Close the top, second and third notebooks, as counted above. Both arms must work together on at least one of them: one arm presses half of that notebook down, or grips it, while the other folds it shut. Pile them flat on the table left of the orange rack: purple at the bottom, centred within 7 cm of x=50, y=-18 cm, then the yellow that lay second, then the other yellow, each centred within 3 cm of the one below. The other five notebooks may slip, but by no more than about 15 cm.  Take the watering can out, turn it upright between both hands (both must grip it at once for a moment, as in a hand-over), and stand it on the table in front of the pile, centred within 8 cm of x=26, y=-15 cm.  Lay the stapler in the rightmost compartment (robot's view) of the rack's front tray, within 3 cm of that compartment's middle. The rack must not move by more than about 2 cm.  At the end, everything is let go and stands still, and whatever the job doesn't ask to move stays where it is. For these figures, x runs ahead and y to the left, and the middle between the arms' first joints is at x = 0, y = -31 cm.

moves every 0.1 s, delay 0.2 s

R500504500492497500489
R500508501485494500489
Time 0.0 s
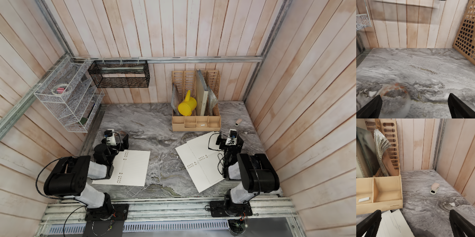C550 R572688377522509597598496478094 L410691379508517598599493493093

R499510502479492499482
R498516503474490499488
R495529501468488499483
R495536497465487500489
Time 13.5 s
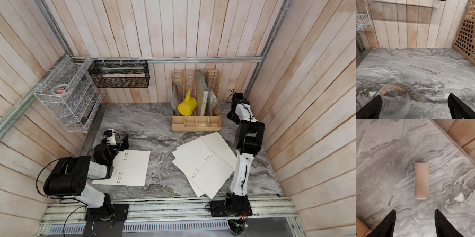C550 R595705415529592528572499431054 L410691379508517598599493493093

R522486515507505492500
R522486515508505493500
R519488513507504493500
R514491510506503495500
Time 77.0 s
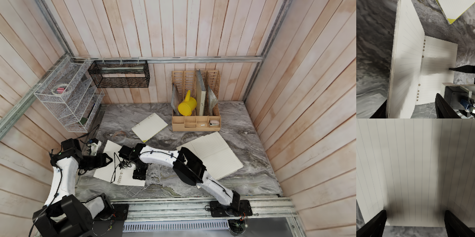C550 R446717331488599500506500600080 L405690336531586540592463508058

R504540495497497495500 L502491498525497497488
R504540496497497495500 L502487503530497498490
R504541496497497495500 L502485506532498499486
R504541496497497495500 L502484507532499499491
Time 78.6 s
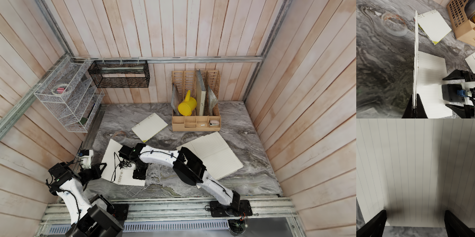C550 R446717331488599501506500600080 L403689333532561573589455499003

R505540495497498494500 L499494503504501501498
R505541495497498494500 L499494503504501501498
R505541495497498494500 L499494503504501501498
R505541495497498494500 L499494503504500501498
R503526497498499497500 L500494503504500501498
R501511498499500499500 L500494503504500501498
R500505499500500500500 L499494503504500501498
R500490499 L499495503503500500498
R500476499 L499495503503500500498
R500469499 L499495503504500500498
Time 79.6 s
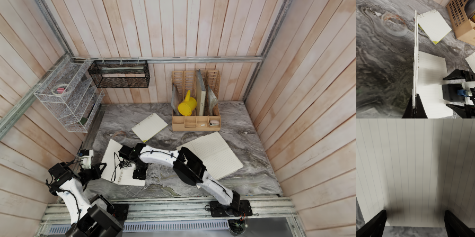C550 R446717331488599501506500600080 L403689333532561573589455498003

R508467504503505502489 L502480503504501505498
R520471507505510502489 L507466503503503509498
R526473510507513503494 L508457502503504511499
R523468517510515506489 L507451502502504513499
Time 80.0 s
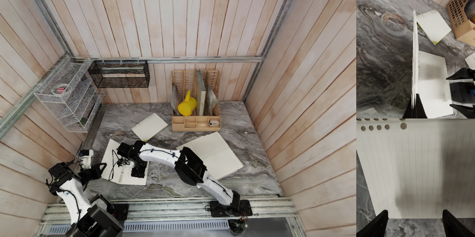C550 R448711330488599500509501600069 L404687333532560573590456497002

R520467524513517508489 L506455500499502513499
R519471525513517508494 L506460500498502512499
R520472525513517507489 L507461502499502513499
R520472525514518507489 L506460504499501513499
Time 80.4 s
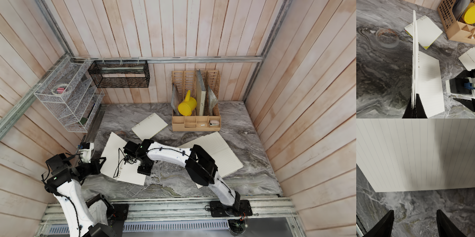C550 R457703333485599509523495597059 L409672334531562572594467488002

R519473524513517507493 L506462506500501513499
R521472525513518507489 L505461510501501513499
R522470526514518508489 L505462514502501513499
R522472526513517507494 L504464516503501513499
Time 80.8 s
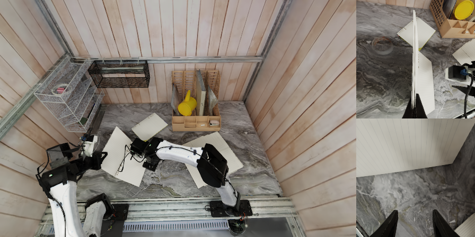C550 R464697337483597520537488592044 L414661335531565569595476480002

R525469531515519508494 L508462523505502514499
R527466536516522508495 L513460528507503515499
R529466541516523508500 L517464533508504516499
R527465543516522509500 L516468537510503515499
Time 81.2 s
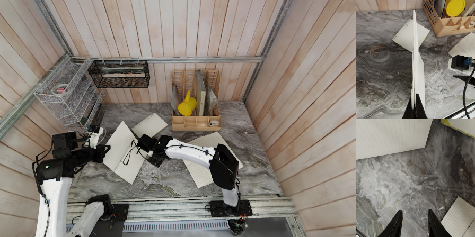C550 R472690343482593532553482583033 L422652339533569565594485469002

R522470539514519508500 L511474535511500513499
R521472539514518507504 L512477537512500512499
R521472540514517507500 L516478538513502512499
R520472539514517507500 L517477539514503511499
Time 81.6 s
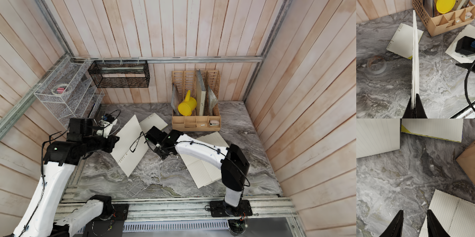C550 R479683353483588544569479569034 L431649348531572561591495459002

R522469541514517507505 L519478542515504510499
R522467541515518508505 L520479543515505510499
R521467539514517507500 L521479541515506510499
R521463541515517508500 L523479542516507509499
